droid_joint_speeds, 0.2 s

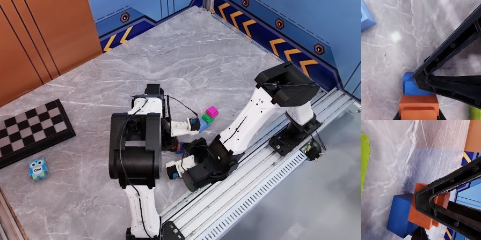R joints 83 118 61 -24 61 -11, 192 21 33, 88 -4 -47, 47 0 88, 0. L joints -40 105 65 -46 19 78, 219 54 36, -15 -29 -95, -88 47 0, 29. Camera -190 347 892, 45 -36 -82, -63 -78 0

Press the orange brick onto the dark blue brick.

[-0.01, -0.08, 0.02, 0.04, 0.26, -0.04, 1.00, -0.01, -0.02, 0.10, -0.01, 0.16, 0.01, 0.80]
